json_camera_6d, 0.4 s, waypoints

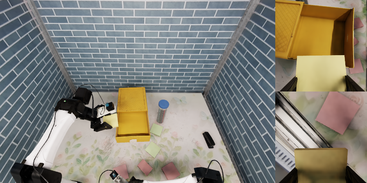R -50 491 646, -18 54 82, 68 -54 50, 74. L -150 154 698, 64 40 65, 21 73 -65, 74. Camera 888, 0 -68 -73
{"right": {"position": [-0.050, 0.491, 0.646], "rotation": [-0.711, -0.650, 0.268, 0.679, -0.537, 0.500], "gripper": 0.074}, "left": {"position": [-0.150, 0.154, 0.698], "rotation": [0.738, -0.555, -0.384, 0.206, 0.727, -0.655], "gripper": 0.074}}

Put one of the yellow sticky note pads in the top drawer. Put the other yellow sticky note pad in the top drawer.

{"right": {"position": [-0.050, 0.491, 0.646], "rotation": [-0.712, -0.649, 0.267, 0.678, -0.538, 0.501], "gripper": 0.063}, "left": {"position": [-0.082, 0.147, 0.713], "rotation": [0.782, -0.496, -0.379, 0.148, 0.738, -0.659], "gripper": 0.063}}
